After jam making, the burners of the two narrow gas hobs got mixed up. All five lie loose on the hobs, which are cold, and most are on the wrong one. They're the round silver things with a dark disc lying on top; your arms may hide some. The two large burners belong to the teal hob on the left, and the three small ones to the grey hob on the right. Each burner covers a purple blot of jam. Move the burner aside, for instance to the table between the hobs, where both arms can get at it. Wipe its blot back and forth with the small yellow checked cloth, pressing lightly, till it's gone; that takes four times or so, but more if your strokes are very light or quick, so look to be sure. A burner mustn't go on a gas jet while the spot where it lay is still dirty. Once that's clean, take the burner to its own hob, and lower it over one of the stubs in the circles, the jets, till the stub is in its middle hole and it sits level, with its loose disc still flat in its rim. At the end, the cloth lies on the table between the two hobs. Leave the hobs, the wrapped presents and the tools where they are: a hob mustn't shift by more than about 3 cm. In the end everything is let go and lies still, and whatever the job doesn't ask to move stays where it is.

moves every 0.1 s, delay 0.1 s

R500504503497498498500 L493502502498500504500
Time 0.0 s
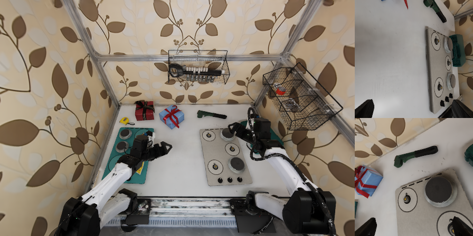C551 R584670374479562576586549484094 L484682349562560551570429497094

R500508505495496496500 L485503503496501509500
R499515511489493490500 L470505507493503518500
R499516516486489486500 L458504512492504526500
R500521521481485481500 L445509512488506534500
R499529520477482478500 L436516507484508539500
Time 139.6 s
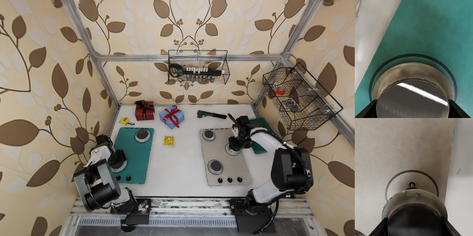C551 R589700361504598517600495503062 L410707341490598518588500547079

R498500505503499502490 L501500499499500499504
R499499505503500502490
R500499504503500502490
R499499503 L500500499500500500490
R499499502
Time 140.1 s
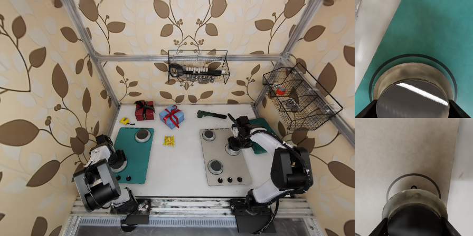C551 R589701362503598519600496505062 L410707341490598518588500547079

R500498502 L500500499500500500504
R501497502
R501497502
R500497501 L500500499500500500490
R500497500
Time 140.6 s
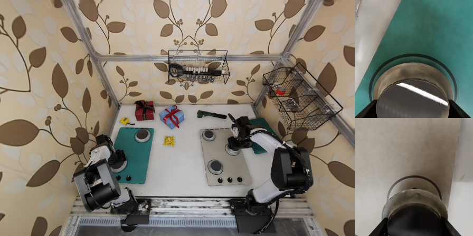C551 R589702362502598520600497505062 L410707341490598518588500547079

R500497500 L500500499500500500504
R500497500
hold
L500500499500499500490
hold
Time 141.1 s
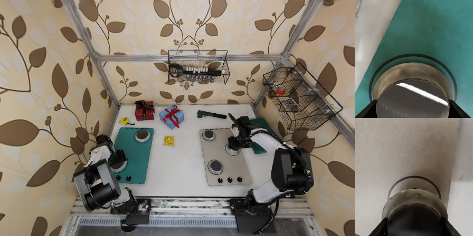C551 R588701362502598521600497505062 L410707341490598518588500547079

L500500499500499500504
R500501499 L500500499500499500516
R500502498 L501500499500500500516
R500504498 L500492501500501500511
R500505499 L496480508503502502500
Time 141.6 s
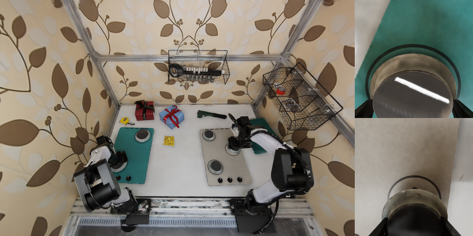C551 R589701362502598520600497505062 L411708338492599515588500547093

R500507501 L496463509503505502500
R500508503 L493445513505507503500
R500510503 L498435509506509503500
R500512503 L507435501504510502500
R500514503 L525447488502511500500
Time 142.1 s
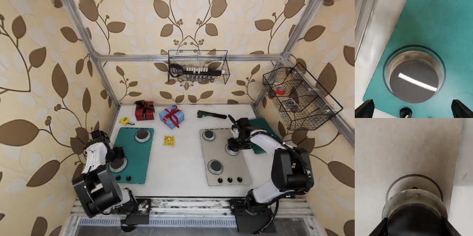C551 R589703361502598520600497505062 L410694339491598516590501543093

R500515503 L537457480501512499500
R500517503 L545470475500512499500
R500519502 L546476475501510499500
R500517502 L535483482501507500500
R500515501 L525489486501503500500
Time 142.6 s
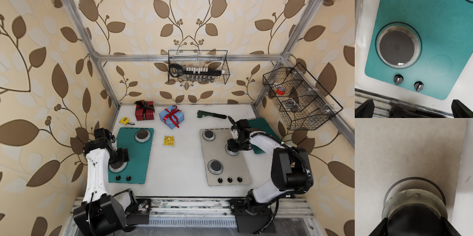C551 R588705362501598522600497505062 L423680331494598518596501529093

R500515499 L513495494
R500514498496500499490 L505498500
R500513497496500499490 L500497505503498501500
R501511496496500499490 L499497507503499501500
R501509496496500500490 L498496508504499502500
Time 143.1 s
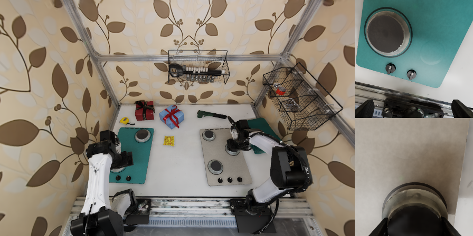C551 R588707363501597523600497505062 L430679325496599516597499526093

R501505496497500500490 L498496508504499502500
R500503496 L498496508504500502500
R500503496 L499496508504500501500
R500503496 L499496507503500501500
R500503496 L499497505
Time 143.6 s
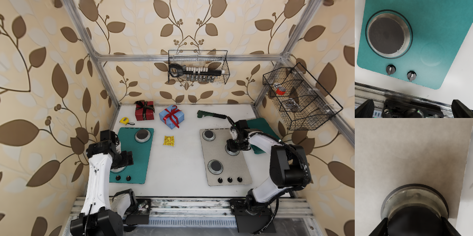C551 R588708363501597522600497505062 L429679326495598517596500527093

R500503497 L499497504
R500503498 L499497502
R500502498 L499497502
R500502498 L499498501
R500502498
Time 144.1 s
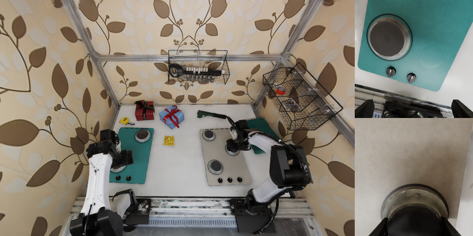C551 R588708363501597522600497505062 L429678327495598519596500527093

R500502498
R500502498
R500502498499500500519
R500502498499500500519
R500502498499500500514
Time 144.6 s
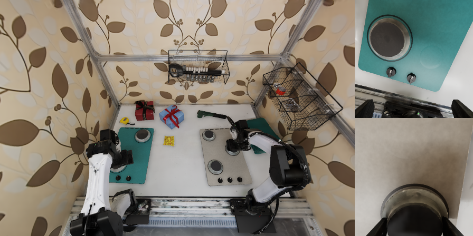C551 R588708363502598522600497505073 L429678327495598519596500527093

R500502498
R500502498
R500502498
R501492498
R500483498
R500462498
R500442502
R500426499505500500500
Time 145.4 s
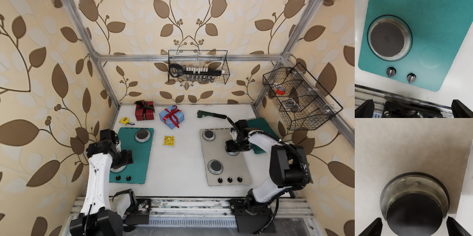C551 R589708360502599515600497505080 L429678328495598519596500527093

R501420488506500500500
R502434467504500500500
R503449453
R503466455
R502478463
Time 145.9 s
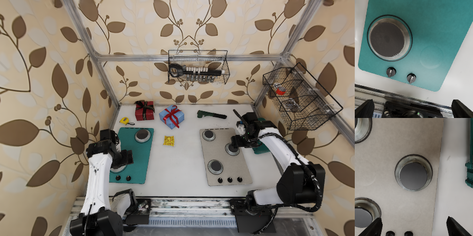C551 R589685354502598518600497505080 L429678328495598519596500527093

R501488478
R500492490
R500491499505501500500
R500491502506501500500
R500490503506501500500
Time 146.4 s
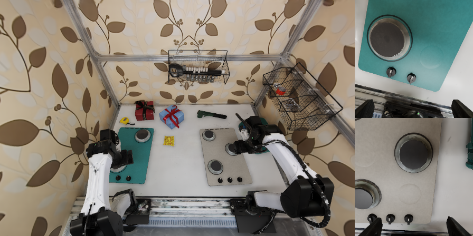C551 R590681344502599514600497505080 L429678328495598519596500527093

R499490504507500500500
R499491504506500500500
R499494504504500500500
R499497504
R500499504
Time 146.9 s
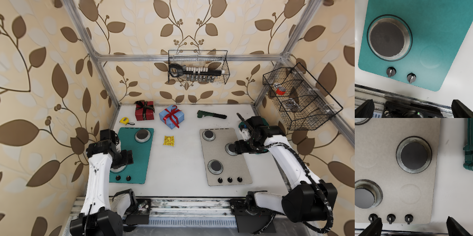C551 R590679344502598518600497505080 L429678327495598519596500527093

R500499504
R500499503
R500499502
hold
hold
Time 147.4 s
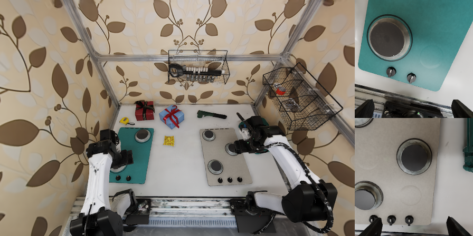C551 R589679345502598519600497505080 L429678327495598519596500527093

hold
hold
hold
hold
hold
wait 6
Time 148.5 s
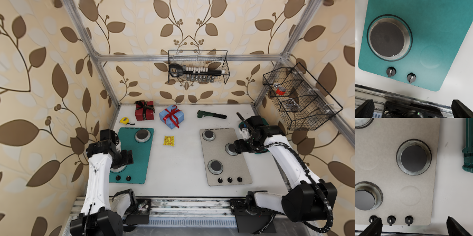C551 R589679345502598520600497505080 L429678327495598519596500527093

hold
hold
hold
hold
hold
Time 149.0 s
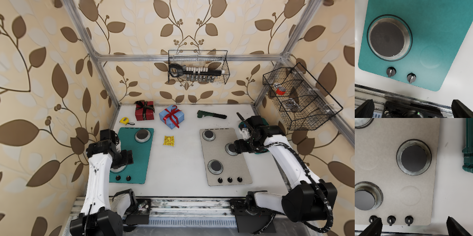C551 R589679345502598520600497505080 L429678327495598519596500527093

done
